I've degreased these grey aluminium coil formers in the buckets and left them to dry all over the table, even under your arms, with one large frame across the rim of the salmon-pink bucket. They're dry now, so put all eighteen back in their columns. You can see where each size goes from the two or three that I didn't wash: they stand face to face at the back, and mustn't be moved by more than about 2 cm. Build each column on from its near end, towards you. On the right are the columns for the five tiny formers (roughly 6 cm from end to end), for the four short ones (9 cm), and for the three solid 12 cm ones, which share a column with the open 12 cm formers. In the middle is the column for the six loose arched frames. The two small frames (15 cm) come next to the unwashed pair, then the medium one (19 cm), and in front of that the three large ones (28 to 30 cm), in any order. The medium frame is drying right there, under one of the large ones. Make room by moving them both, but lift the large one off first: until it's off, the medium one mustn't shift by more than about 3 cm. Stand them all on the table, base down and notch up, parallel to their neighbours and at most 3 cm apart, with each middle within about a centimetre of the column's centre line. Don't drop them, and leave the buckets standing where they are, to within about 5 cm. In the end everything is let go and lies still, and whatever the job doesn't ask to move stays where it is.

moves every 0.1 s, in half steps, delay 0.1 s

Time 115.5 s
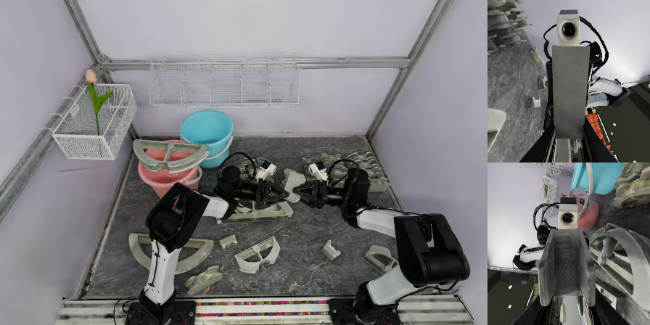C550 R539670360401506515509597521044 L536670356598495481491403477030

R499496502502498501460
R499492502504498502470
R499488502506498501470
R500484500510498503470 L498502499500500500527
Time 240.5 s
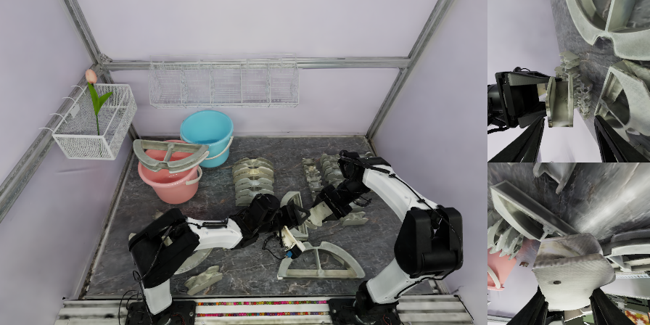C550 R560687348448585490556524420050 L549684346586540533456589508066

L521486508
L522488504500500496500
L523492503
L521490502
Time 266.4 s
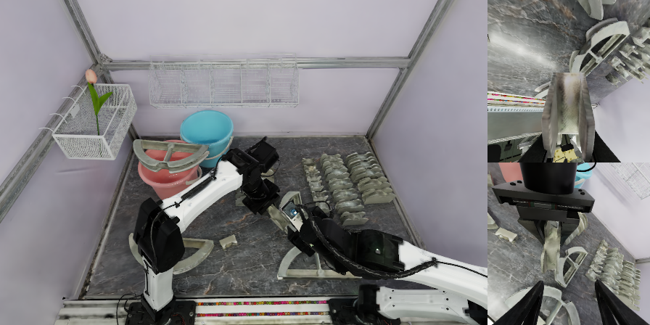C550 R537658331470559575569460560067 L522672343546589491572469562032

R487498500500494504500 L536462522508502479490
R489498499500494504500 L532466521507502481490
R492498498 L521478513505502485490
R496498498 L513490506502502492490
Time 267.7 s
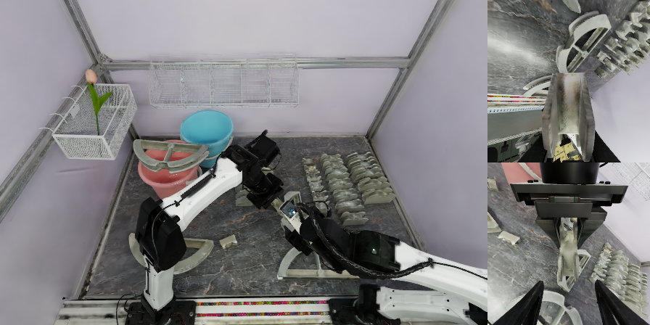C550 R535660332467558574569462561067 L527668346554584493569461561032

R470510530504494506500
R470510523502494505500
R477510515501494503500
R482510513
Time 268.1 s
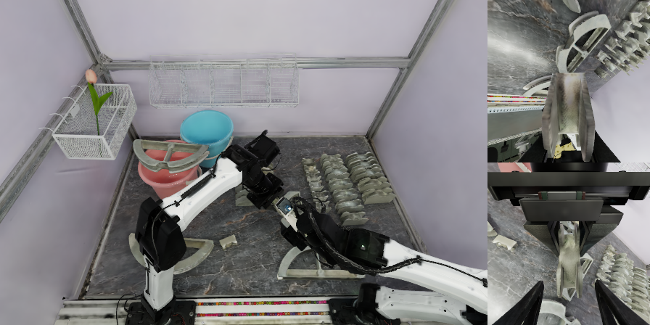C550 R532664337465557574570463561067 L527668346554584493569461561032

R492512512500500500500
R496514512
R499516511499504497500
R500514509
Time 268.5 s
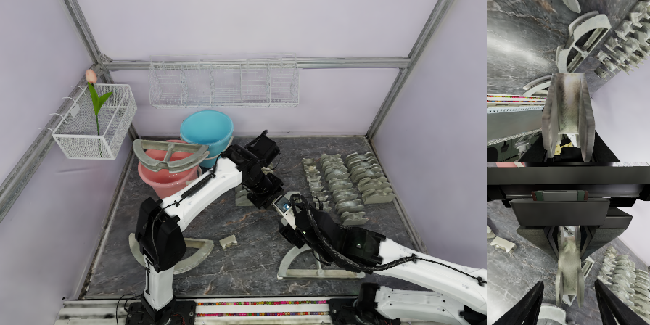C550 R532665339465557574570464561067 L527668346554584493569461561032

R499510506499502497478
R497508505499502497478
R496506504499500497488
R496506503
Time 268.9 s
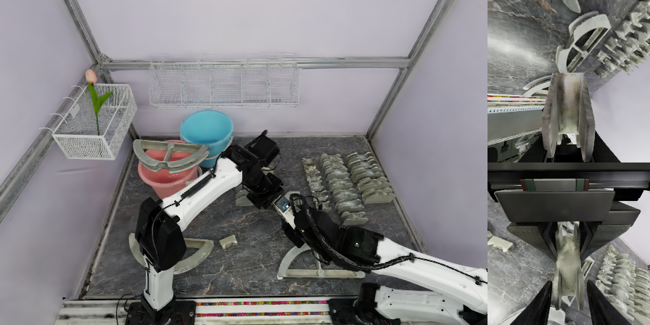C550 R532666340466558574571463561046 L527668346554584493569461561032

R496502503
R496502503
hold
hold
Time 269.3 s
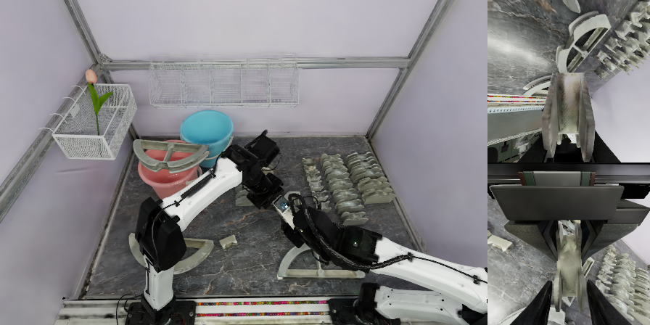C550 R532667340467558574570463561046 L527668346554584493569461561032

hold
hold
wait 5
R500496500501500503460
R500496500501500503460
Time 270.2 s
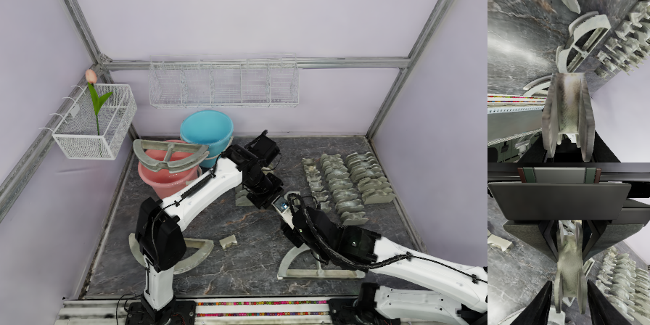C550 R532667340467558574570463561039 L526668346554584493569461561032

R496486503504502506469
R492474507506502510469
R490462511511502514469 L500500500500498500527
R487450513513504518490 L500500500500500500527
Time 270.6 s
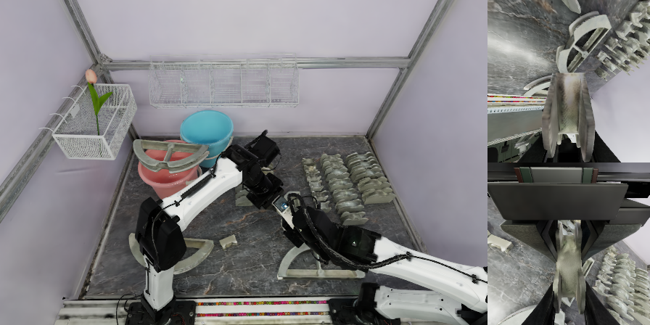C550 R532667340467558574570463561032 L526668346554584493569461561033

R487452512513504518490 L500500500500498500524
R488450514513506518490 L492510494
R490452515513504518490 L482506491495498506500
R493454514513506518490 L477496493495498506500
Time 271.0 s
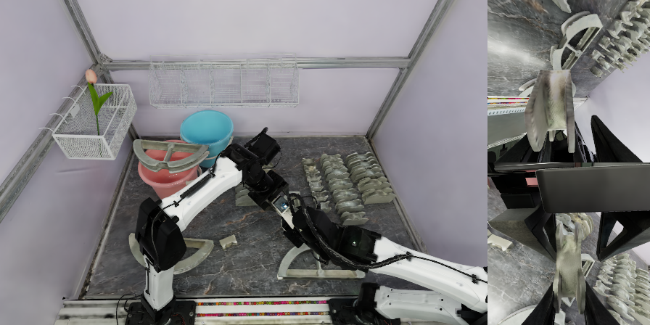C550 R532667340466559574570463561032 L528666347556583495568457559058

R504462515513508518490 L462478492496502507500
R516470517511510519490 L450460493498504508500
R539478524506520519490 L440458495504514509500
R557476529503530521490 L436468488511522510500
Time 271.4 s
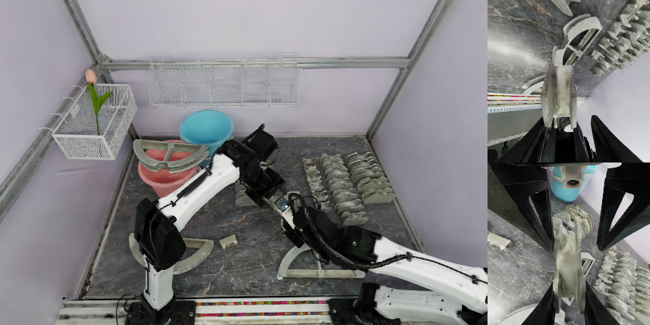C550 R533669340468560574571463561032 L525662348555583495569458559058

R567472536500544522490 L443490485516530513500
R572474540497552523490 L451502487522536513500
R572474543497556523490 L457508492528538512500
R572466549502560523490 L457516496532540512500
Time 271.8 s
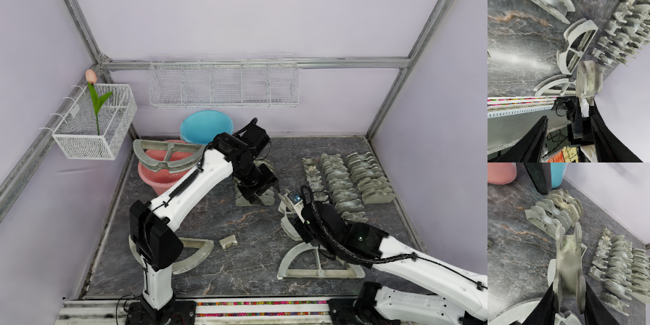C550 R544672344480564574581469549032 L519659348553585495577455546058

R568458552504562524490 L453524495531538513500
R566452555508564524490 L455528496530538515500
R570450553511566523490 L459528497529538514500
R573452550513566520490 L458530499529540514500
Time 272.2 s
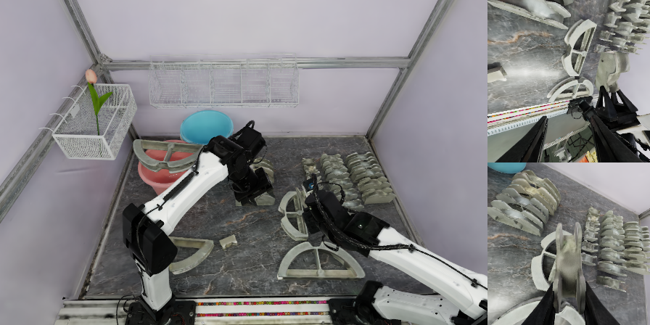C550 R554673349495569572592475531032 L515661346550587496584453527058

R575456547512566517490 L456532498529540514500
R579456544513566515490 L457532496529540514500
R580458540513566513490 L458530495529540514500
R584458538517566511490 L460530496529540514500
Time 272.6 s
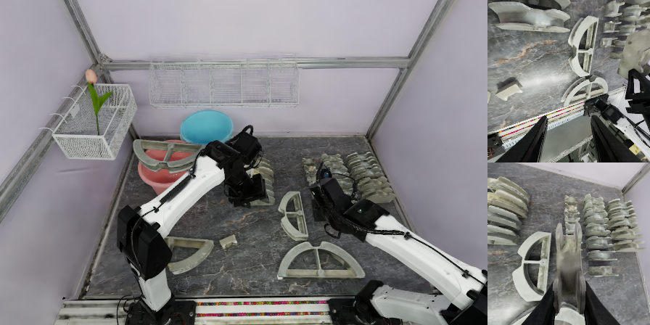C550 R566673354513573567598482501032 L510665345545589498589455502058

R584460533518566509490 L459532497526540515505
R585460531517568506490 L457534496526538515505
R587460528518568504490 L457536496526538515500
R588460526519568503490 L456536494526540515500
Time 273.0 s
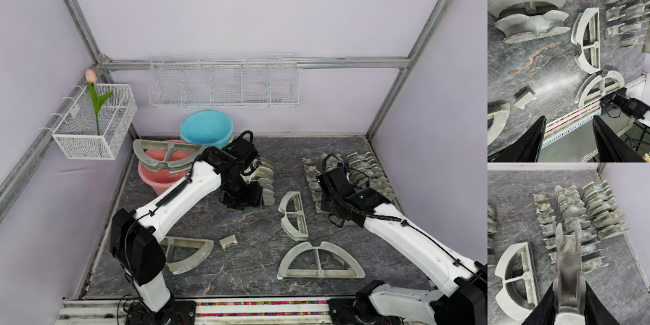C550 R576674357526576560596486476032 L507669344541591500590459482062

R590464521520566501490 L460532496526540515500
R590466516519566498490 L460534496525540517500
R592466513521566495490 L460536496523540516500
R593466511520566492490 L458536495523540516500
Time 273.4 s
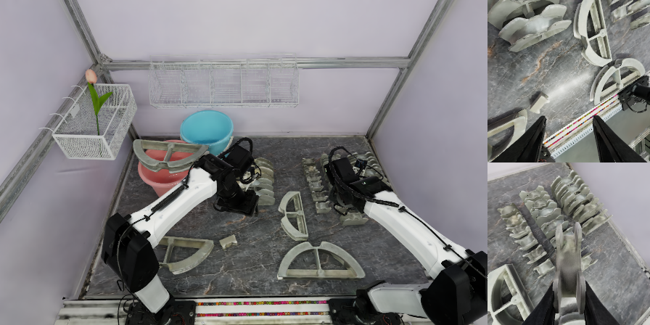C550 R588675360540578549583491446032 L502674343536593503586468459062

R595468507521566490490 L456536494523542516500
R596468505521568490490 L456536494522542518500
R596472501520566487490 L457536492522542518500
R597474499519566485490 L460538491521542517500
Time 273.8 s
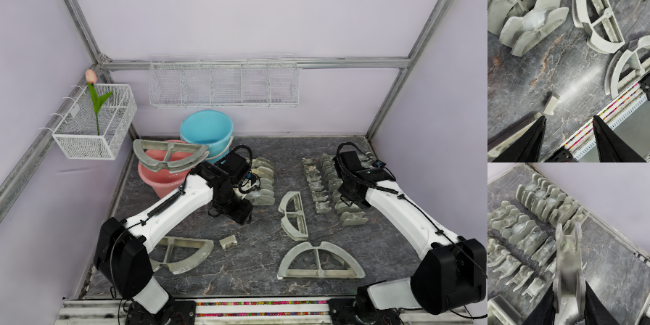C550 R599676361551578536564494423032 L497679341532595505577477440062

R596478496520564483490 L458540490521542517500
R596480496519564480490 L458540490519542516500
R597486499521564479490 L458540490518542518500
R597490504524562479490 L458540490518542518500
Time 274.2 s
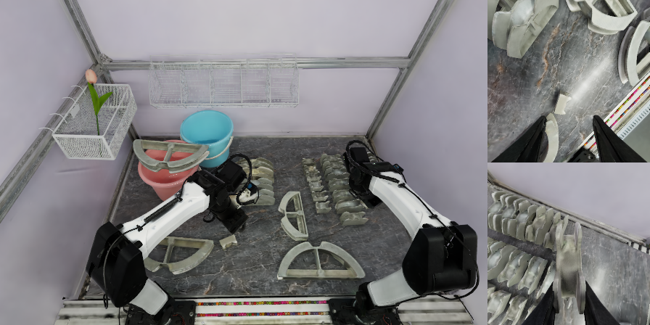C550 R611679361559578522538498408032 L492684339527596506564487424062

R590504507522556478490 L459542488516540517500
R582514510521548477490 L460544487516538517500
R560500510516534477490 L467532490512528513500
R543504508512522477490 L472532493510522512500
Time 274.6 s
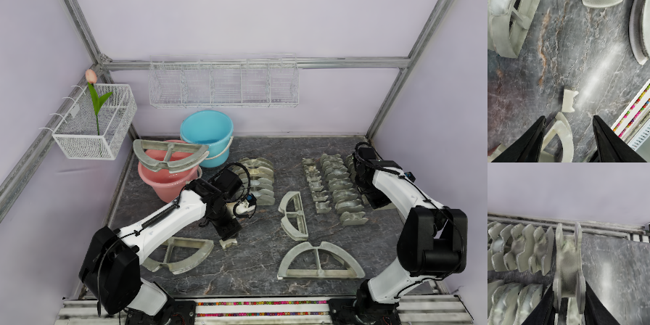C550 R621687362563577510513502401032 L488689336523597508549495413062

R531504504507514477490 L478530496507518508500
R530510502503510477490 L477534493504514509500
R527512496497508479490 L478530491504512509500
R525510490496506478490 L481528493503506508500
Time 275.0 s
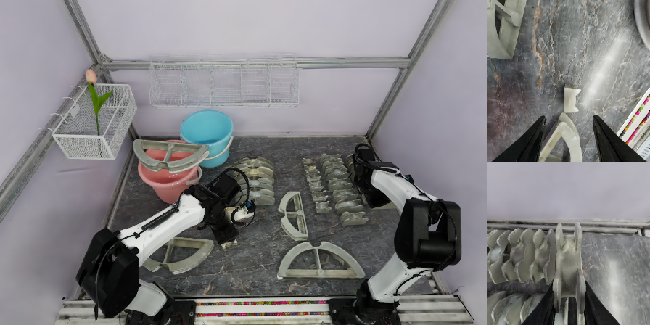C550 R622691365563577510508506401032 L486693336522597509541499409062

R526502488495506479490 L482526491501502507500
R525500486495506479490 L485524490499500506500
R524498483493506479490 L486524488496500507500
R524500483492504480490 L486524488496500507500
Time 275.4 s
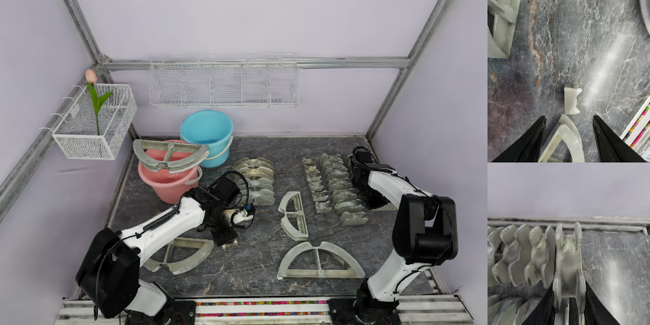C550 R623695366563577509508505400032 L486695335521597509540500408062

R523500480492504480490 L485526486495498506500
R522498482492504480490 L483530485494498508500
R522492482492504480490 L485526486494498508500
R522488482492504480490 L486520488495500506500
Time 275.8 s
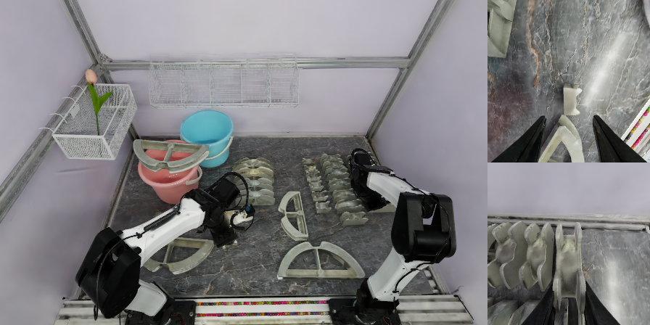C550 R623698366563577509508504400032 L485697335521597509540500408062

R522484482493504479490 L486520488495498506500
R522482482495504479490 L486520488495498506500
R522482482495504479490 L487520487495498506500
R523482480493504479490 L487516489495500506500
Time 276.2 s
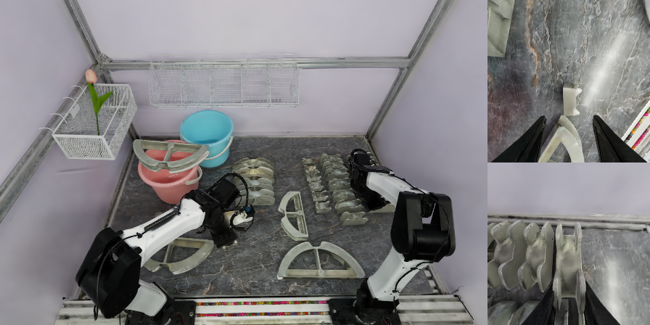C550 R623698366563577508508504400032 L485698334521597509540500408062

R522482482494504481490 L492510494
R521480486496504482490 L495506497
R516482490496504485490 L495506497
R513486491497502487490 L495504497
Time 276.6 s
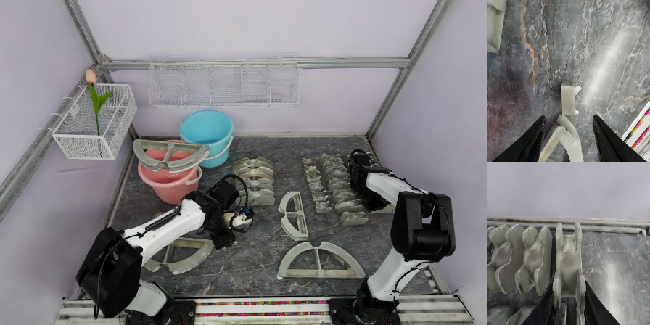C550 R624698365566575507508502400032 L484699334519598508540499408062

R510490494498502490490 L496502496
R506494496 L497502496
R503496499
hold
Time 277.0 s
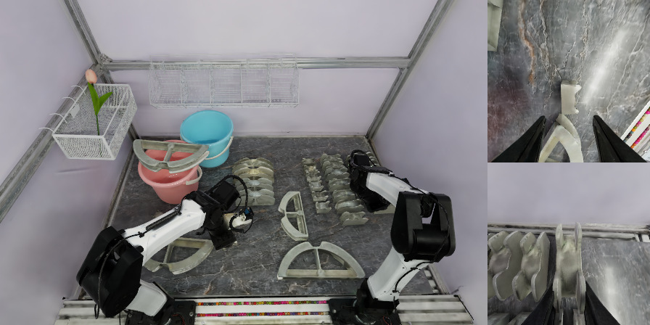C550 R626696364570571505507501400032 L484699333518598507540499408062

hold
hold
R492510507504500506490 L506514505503498499500
R485520513506500510490 L513528509504498497500
R486528515504500509490 L517540511
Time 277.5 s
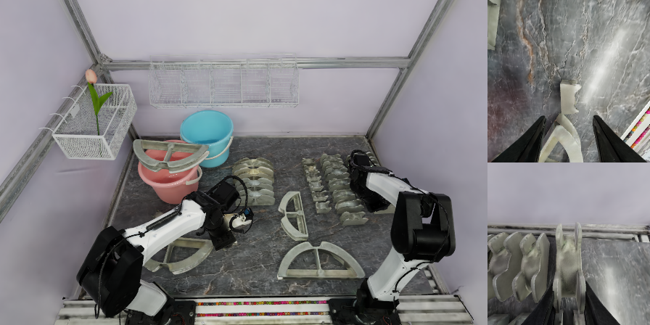C550 R626696364570571505506501400032 L484699333518598507540499408062

R489532517505500507490 L519538516507498495500
R489536517503498508490 L522528518508498493500
R489532517504498506490 L522520518508500493500
R489526517504498506490 L522514518508500493500
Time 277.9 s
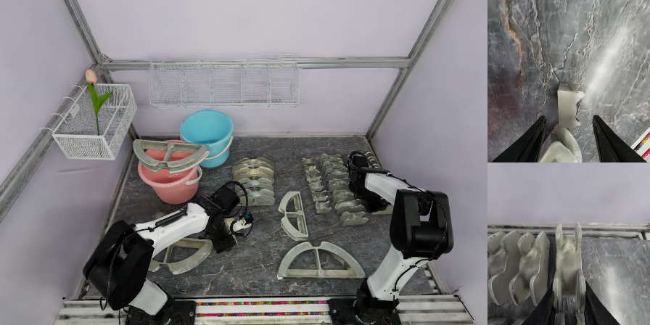C550 R626698364570571505505502400032 L484707333517598506541498409062

R489524513503498508490 L519514512504500496500
R491524509501498507490 L513514506
R490526506499498506490 L511514505
R491528504496498507490 L508514502501500498500
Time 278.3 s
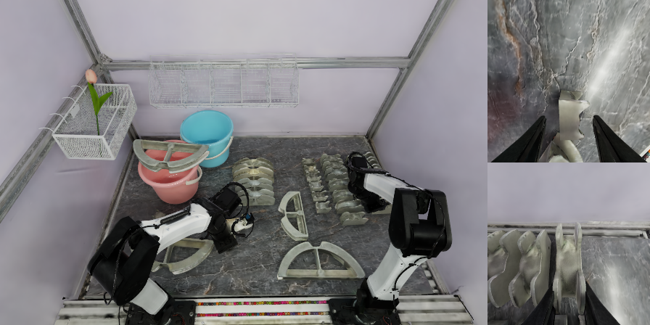C550 R626700365570571506505503400032 L485710334518598507541499409062

R491524504498498508490 L509508504503500499479
R491520504499498506490 L511502505504500497479
R491516504501498507490 L511498505504500497488
R490514506501498507490 L509498504
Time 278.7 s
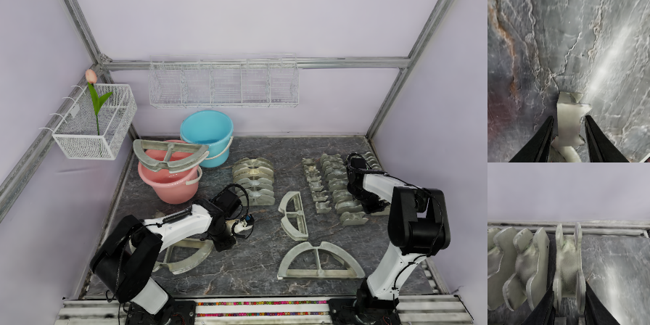C550 R626702365570571505505501400032 L485712334517598506541499409042

R490514506501498507490 L509498504
R492514507501498507490 L509498504
R492514507501498507490 L509498504
R491512504499498506490 L505498503
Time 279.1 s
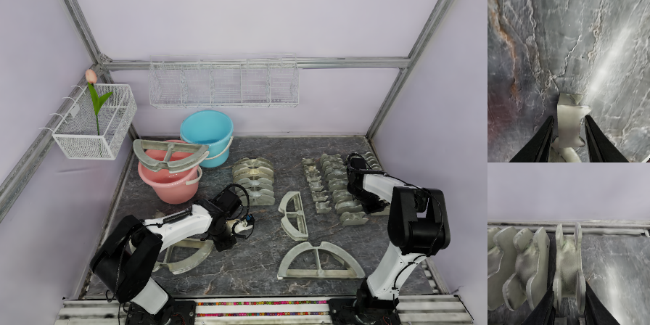C550 R626702365570571505505502400032 L485712334518598507541499409042

R494508504
R496504500
hold
hold
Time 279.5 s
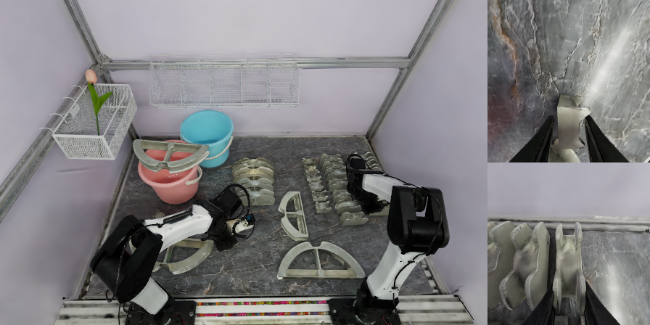C550 R625704366568573505506502400032 L486712335518598507541499409042

hold
hold
R500500500500500500514 L500500500500500500460
R500502500500500500510 L502500501500500500460
